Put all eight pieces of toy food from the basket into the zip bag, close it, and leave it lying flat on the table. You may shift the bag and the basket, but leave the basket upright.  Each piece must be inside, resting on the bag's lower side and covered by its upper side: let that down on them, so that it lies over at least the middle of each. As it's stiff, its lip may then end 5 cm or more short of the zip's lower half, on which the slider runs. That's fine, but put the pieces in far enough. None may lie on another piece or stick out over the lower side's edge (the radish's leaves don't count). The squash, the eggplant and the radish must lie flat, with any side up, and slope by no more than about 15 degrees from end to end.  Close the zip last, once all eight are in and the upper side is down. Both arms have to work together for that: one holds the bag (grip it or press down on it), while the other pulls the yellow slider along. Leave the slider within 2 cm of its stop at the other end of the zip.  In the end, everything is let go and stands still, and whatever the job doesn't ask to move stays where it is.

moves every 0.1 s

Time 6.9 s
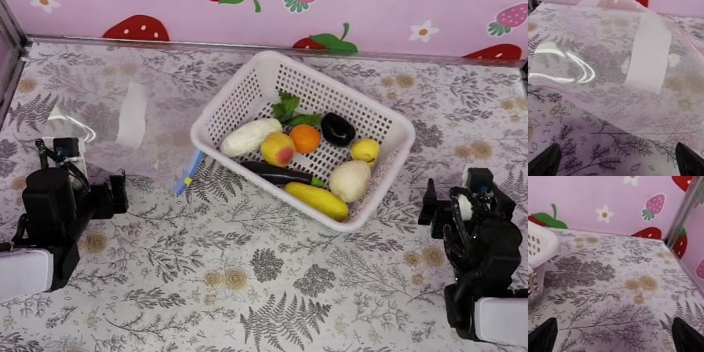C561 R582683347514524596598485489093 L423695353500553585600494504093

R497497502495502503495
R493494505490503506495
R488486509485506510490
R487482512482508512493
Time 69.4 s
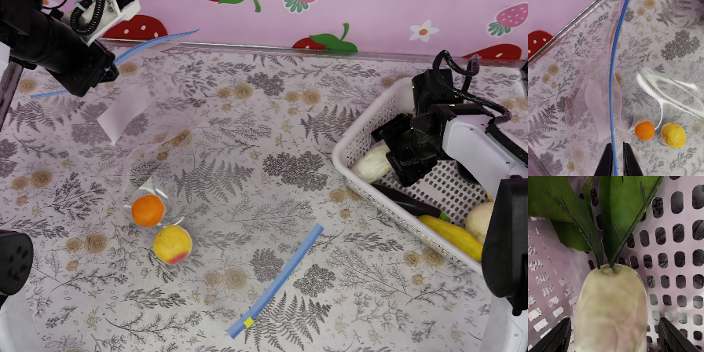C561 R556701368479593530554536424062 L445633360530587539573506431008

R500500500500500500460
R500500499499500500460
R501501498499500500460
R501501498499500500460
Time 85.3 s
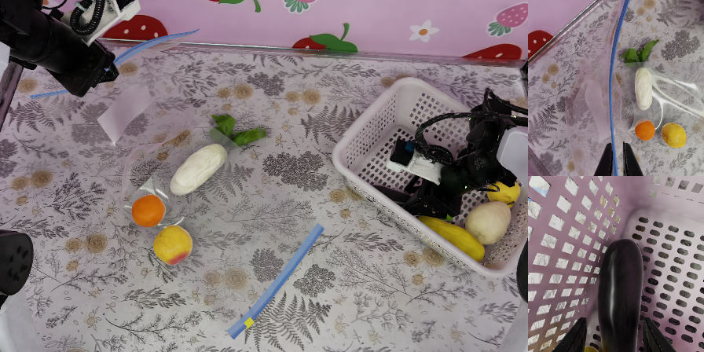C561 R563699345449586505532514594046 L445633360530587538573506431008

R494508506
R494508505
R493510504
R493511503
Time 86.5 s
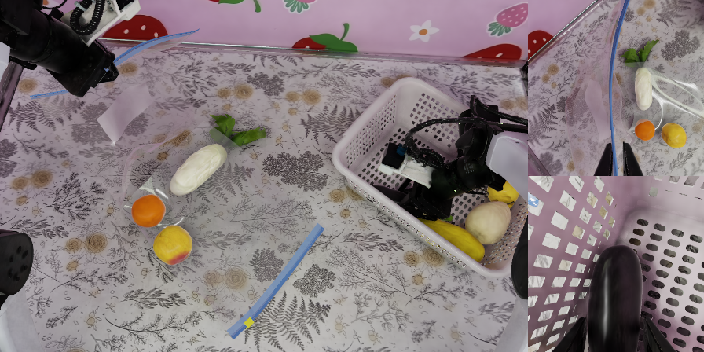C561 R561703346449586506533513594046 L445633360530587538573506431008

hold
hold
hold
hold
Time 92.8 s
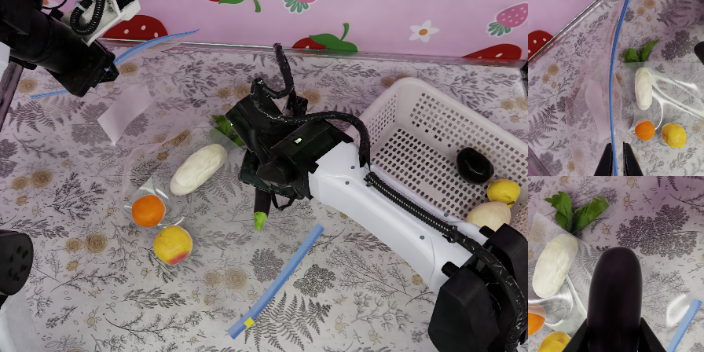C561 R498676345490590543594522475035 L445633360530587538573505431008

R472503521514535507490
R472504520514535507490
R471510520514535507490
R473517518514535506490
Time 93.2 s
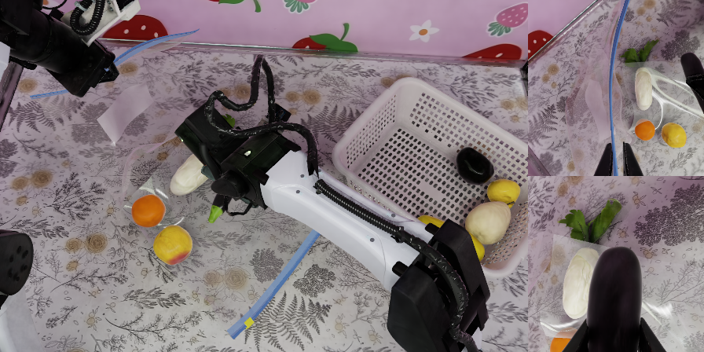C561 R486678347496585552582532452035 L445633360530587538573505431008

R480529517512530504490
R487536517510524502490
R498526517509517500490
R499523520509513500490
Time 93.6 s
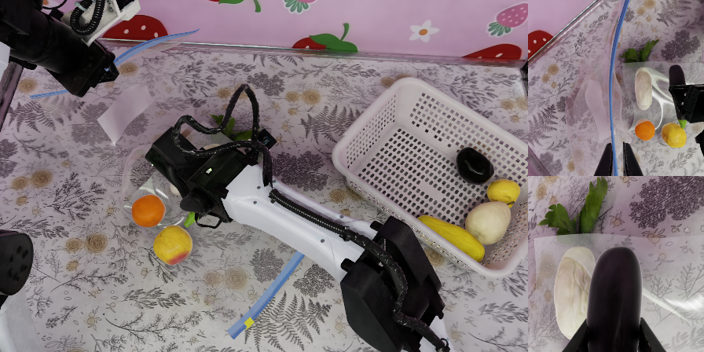C561 R481689348505585553571534439035 L445633360530587538573505431008

R497518521510509500490
R496521520509507500490
R497518518508506499490
R498517516508505498490
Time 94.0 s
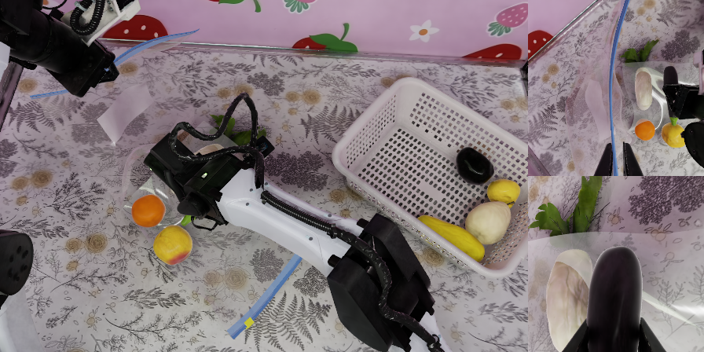C561 R480695349506584554568536436035 L445633360530587538573505431008

R499515516508504498490
R499515516508503498490
R500515514507503498490
R502517513507503497490
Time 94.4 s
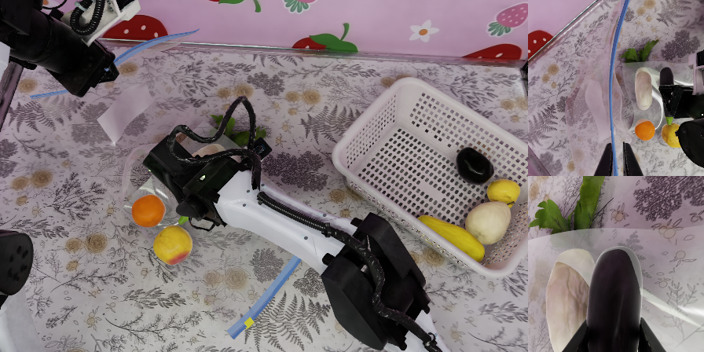C561 R478696351504583556567539437035 L445633360530587538573505431008

R504519512506503496490
R505521511505503495490
R505521511505503495490
R506518511505503495490
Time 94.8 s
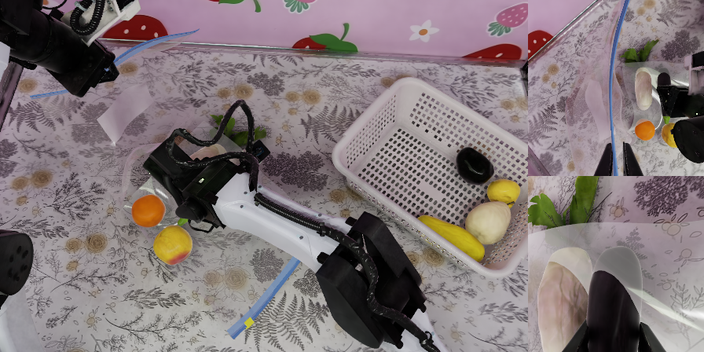C561 R478700351505583556567539437035 L445633360530587538573505431008

R506513511506503495490
R506510510506503496490
R506510510506503496490
R507510510506503495490
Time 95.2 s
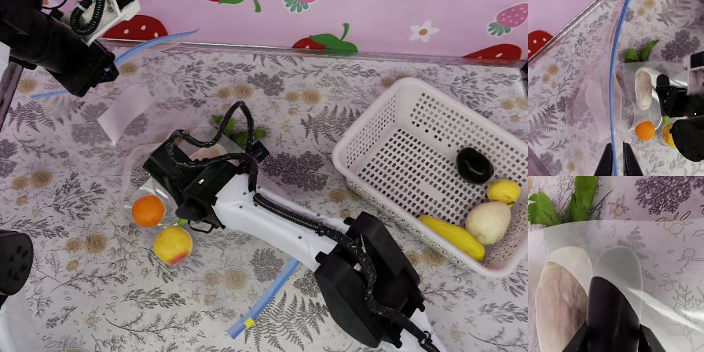C561 R477700352504582556567540437035 L445633360530587538573505431008

R507510510505503495490
R507509508504503495490
R506506506503502496490
R504500505503502498490
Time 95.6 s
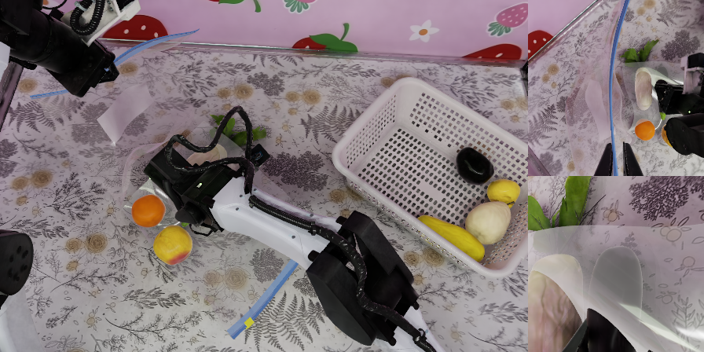C561 R479703353509581558567538436035 L445633360530587538573505431008

R502496504
R501497502
R500498501
hold
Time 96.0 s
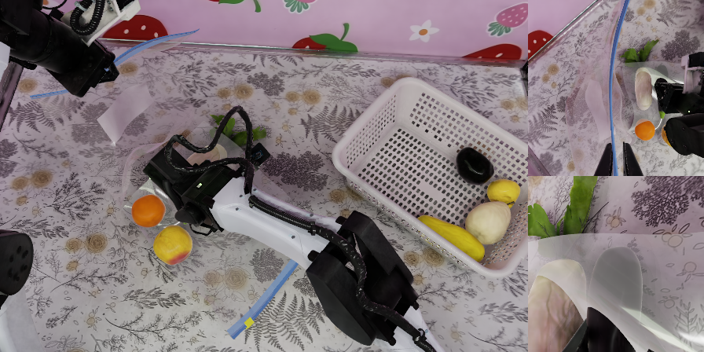C561 R479703354510579560567539437035 L445633360530587538573505431008

hold
R499499499499499501514
R499499499499499501511
R499499499499499501509
R499499499
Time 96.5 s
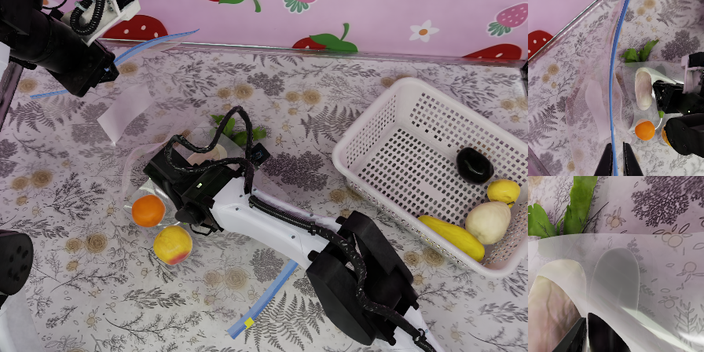C561 R479703354510579560567539437046 L445633360530587538573505431008

R499499499
R499499499
R498486489
R497472480
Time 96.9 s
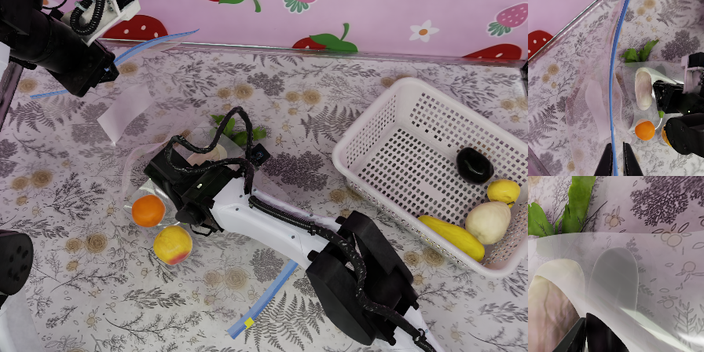C561 R479703353510580559567539437045 L445633360530587538573505431008

R505451476499498499500
R511433472500497498500
R530428481499494494505
R549433491498492489500
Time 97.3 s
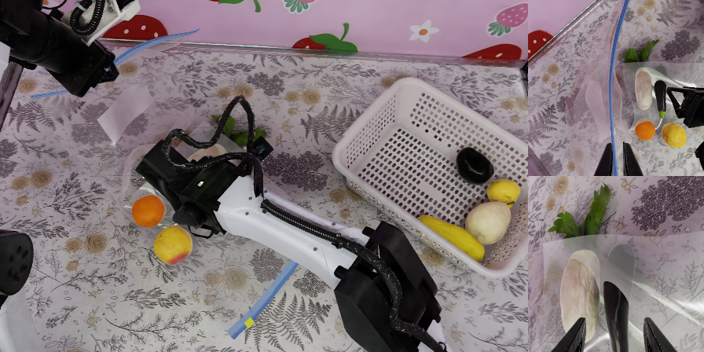C561 R481686346508580560570538440048 L445633360530587538573505431008

R554451497497490485505
R554464502496490484500
R549474502495490485500
R545477500495489485500
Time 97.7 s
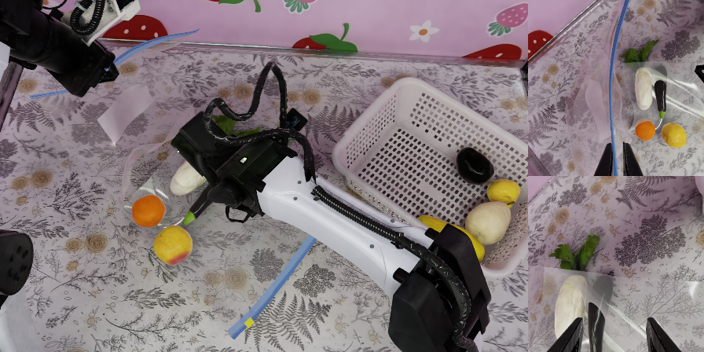C561 R497674347514580558578527444051 L445633360530587538573505431008

R545478499495489487500
R546478499496488488500
R547482500496488488506
R547485501496488489506
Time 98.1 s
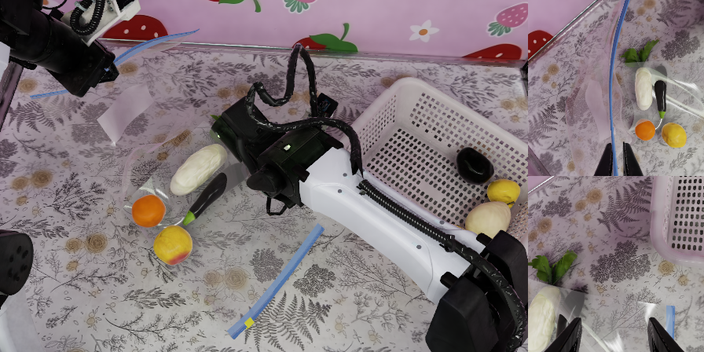C561 R512669347518581556585515450055 L445633360530587538573505431008

R545490502496488490505
R544493503496488491500
R542494504497488491500
R540494506497488492500
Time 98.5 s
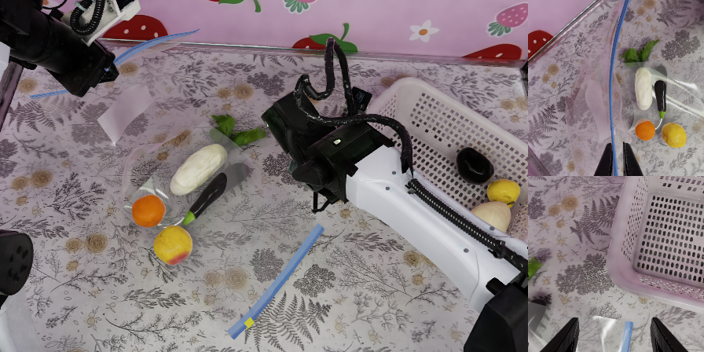C561 R527669347523582553590503457058 L445633360530587538573505431008

R539495506498488492500
R540495506498488493500
R540495506498488493505
R539494507498487493500
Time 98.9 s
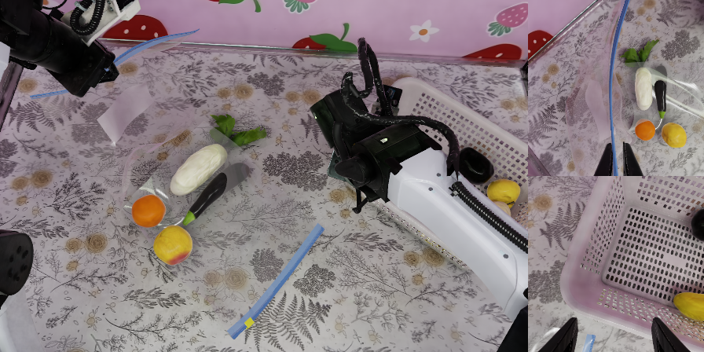C561 R542670348525582551593493465061 L445633360530587538573505431008

R539494507498487492500
R538495507498487492500
R538495507498487492500
R539495507498487493500
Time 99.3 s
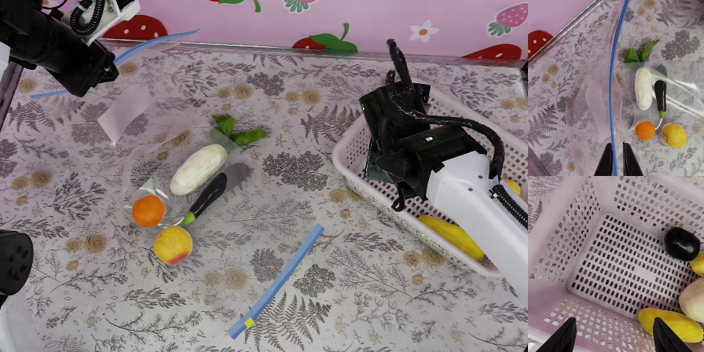C561 R557670349528582549595483473062 L445633360530587538573505431008

R539495508498487493500
R539495508499487492500
R538495508499486492506
R538495508499486492506
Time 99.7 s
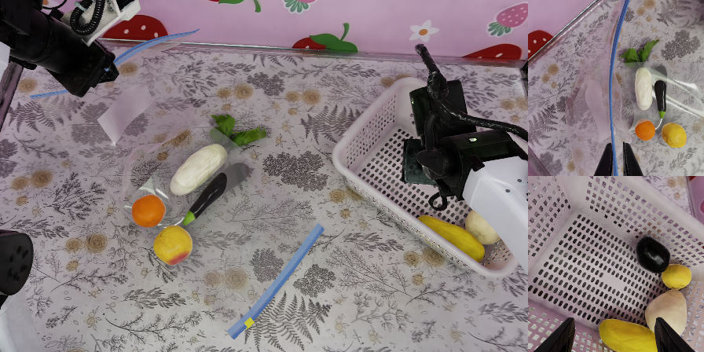C561 R572671349531582547595474483066 L445633360530587538573505431008

R535494509499487493500
R530493509500488494500
R523494508501489495500
R513494507501491497500
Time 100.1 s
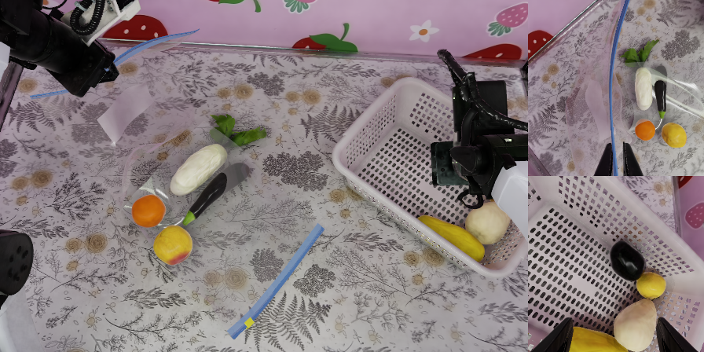C561 R583672350533582547594467491068 L445633360530587538573505431008

R510493507502492498500
R509492507502493498500
R511493507503494499500
R510493506503495499500
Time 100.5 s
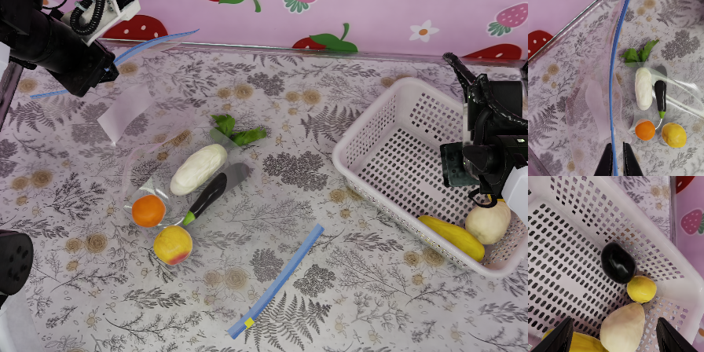C561 R587672350533582547593464496068 L445633360530587538573505431008

R508494506503496499500
R506493506503496499500
R507493506503496499500
R508493505503497500500
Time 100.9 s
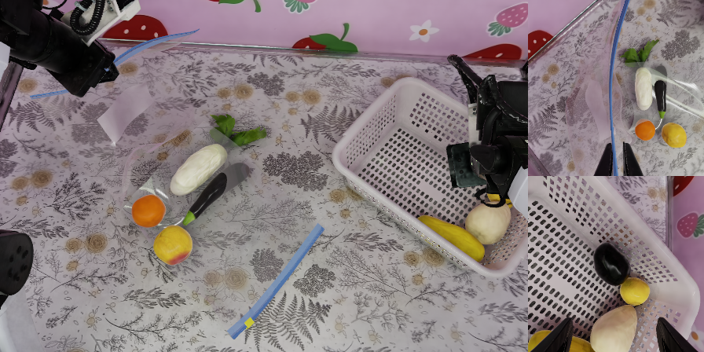C561 R590671351534581548593462499068 L445633360530587538573505431008

R505494505503497500500
R502494504503498501500
R499494504503498501500
R499494504503498501500
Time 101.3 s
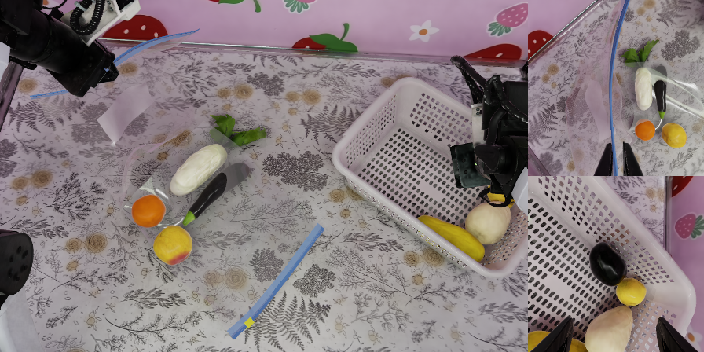C561 R591671351534581548592461500068 L445633360530587538573505431008

R499494504503499501500
R499494504503499502500
R499494504503499502500
R500494503
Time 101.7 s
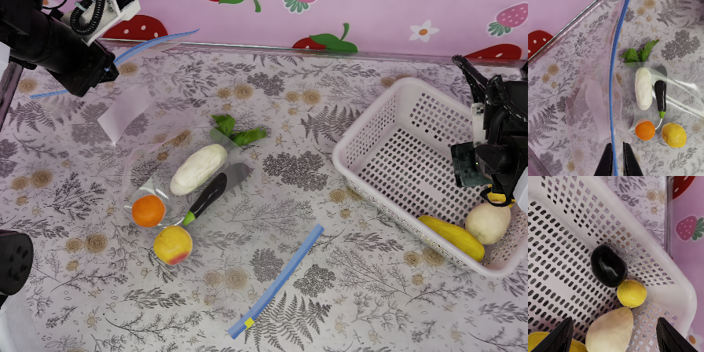C561 R591671351532581549593462501068 L445633360530587538573505431008

R500495502
R500497502
hold
hold
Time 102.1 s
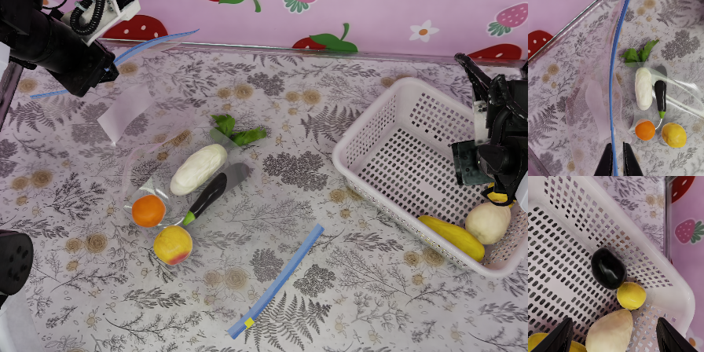C561 R590670352532580550593463501068 L445633360530587538573505431008

hold
R503502501500495499500
R507503501500489499500
R511507501500482499505
R512509501500476499505
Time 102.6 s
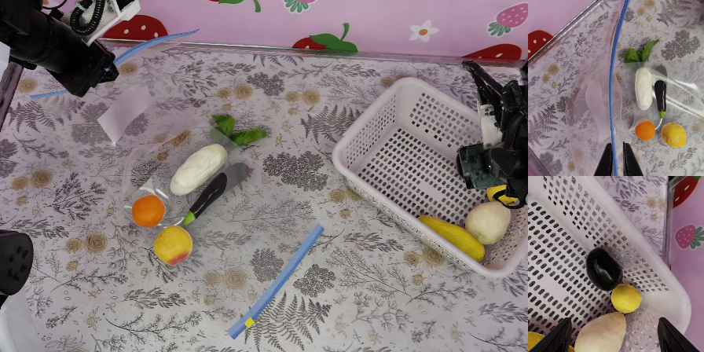C561 R594671351528580553592462508071 L445633360530587538573505431008

R508519508500477500500
R503529515500479500500
R498539521500485500500
R497549523499490500500
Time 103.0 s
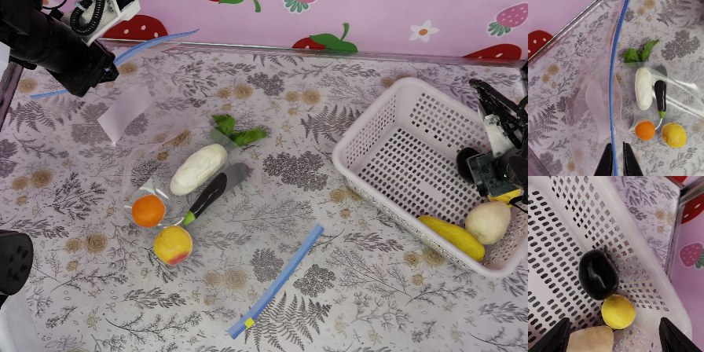C561 R598678355520580557589462523072 L445633360530587538573505431008

R498550521499494500500
R500542519500497501500
R501532517
R501527515
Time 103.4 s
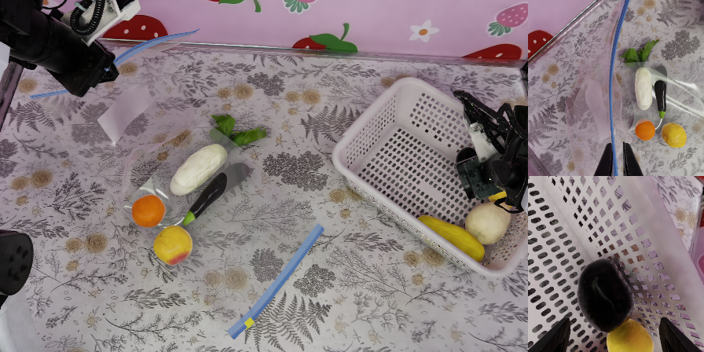C561 R598689360518580557589462526072 L445633360530587538573505431008

R501525511
R500525508
R500524505
R499523503
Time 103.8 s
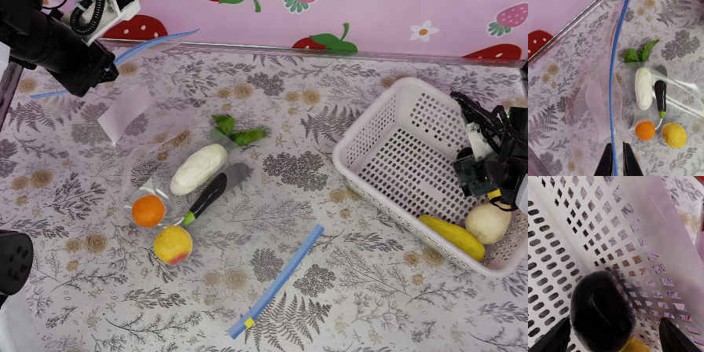C561 R599693363518579559589461525072 L445633360530587538573505431008

R499522503
R499523502
R499521501
R499520500
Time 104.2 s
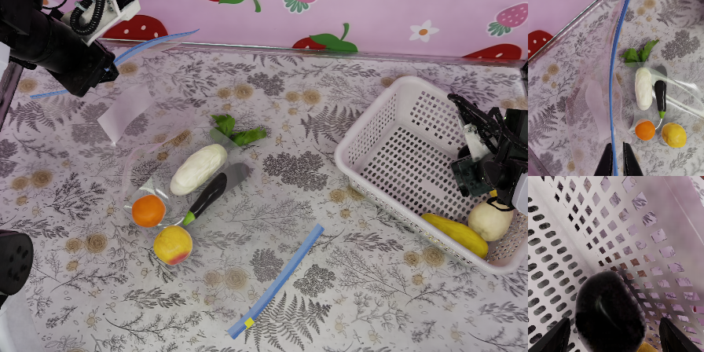C561 R599695364518579559589461525072 L445633360530587538573505431008

R500519500
R499518499
R499517498497500501500
R499516497497500501500
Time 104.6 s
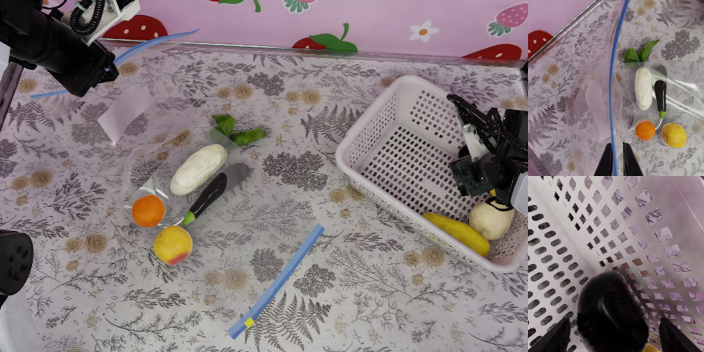C561 R599696365518579559589461525072 L445633360530587538573505431008

R499515497497500500500
R499515497497499500500
R499514497497500500500
R499509498
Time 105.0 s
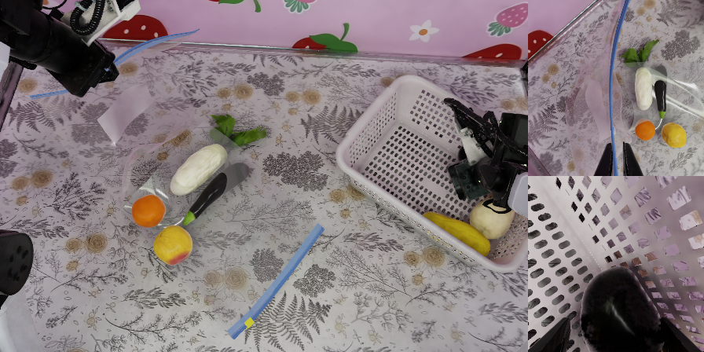C561 R599699364517580558589462526072 L445633360530587538573505431008

R500503499
hold
hold
R500500500500500500460
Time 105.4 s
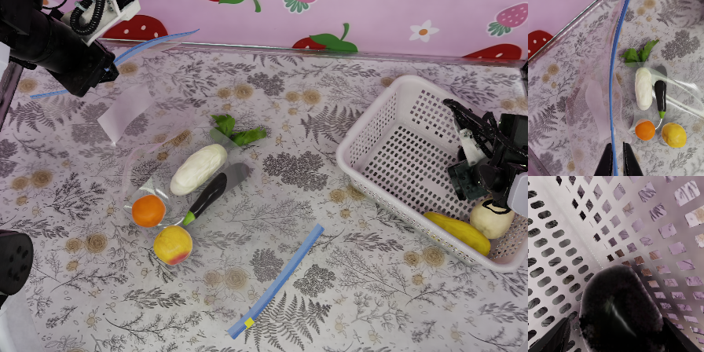C561 R599700364517580558589462526065 L445633360530587538573505431008

R500500500500500500460
R499501499499500500460
R499501499499500500460
R499501499499500500460
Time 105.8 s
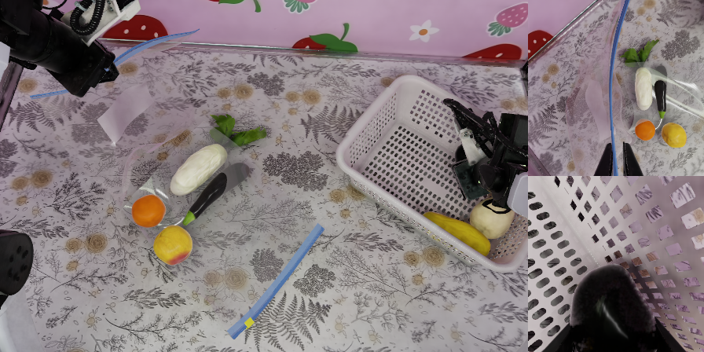C561 R599700364517580558589462526056 L445633360530587538573505431008

R500501499499500500460
R500491499
R499482499
R496460499
R494440499
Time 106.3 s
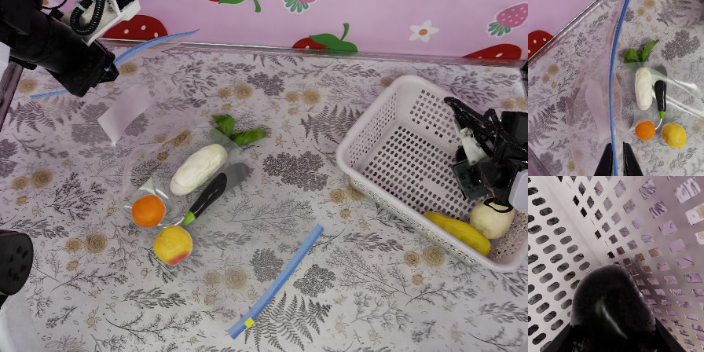C561 R599698363517582555589463528056 L445633360530587538573505431008

R493419501
R489407502504500500490
R490426499
R492451493
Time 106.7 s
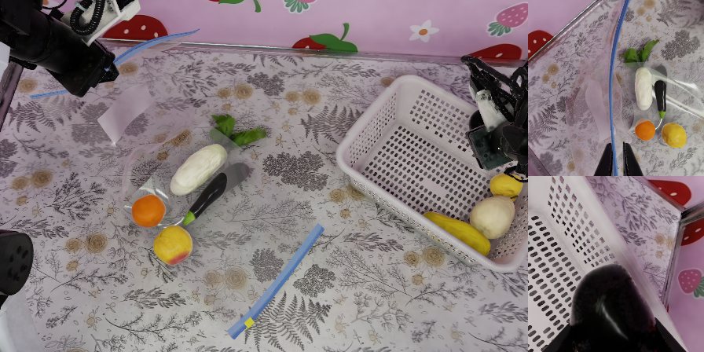C561 R597674366517579559588461527056 L445633360530587538573505431008

R495477490498502501490
R496488491
R497485496
R497482500503501501490
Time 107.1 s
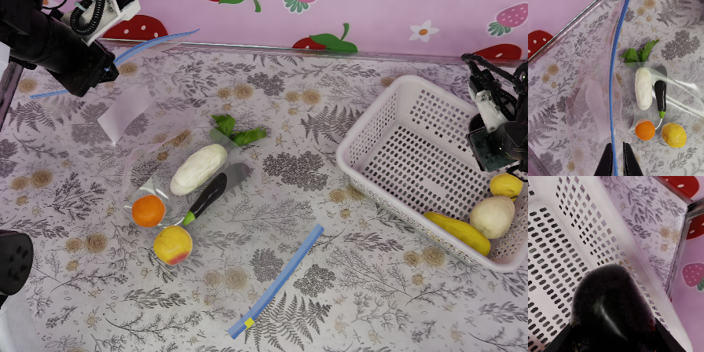C561 R596675364516582555589463529056 L445633360530587538573505431008

R498481501504501500490
R498481502504501500490
R499481503505501500490
R499483503504501500490
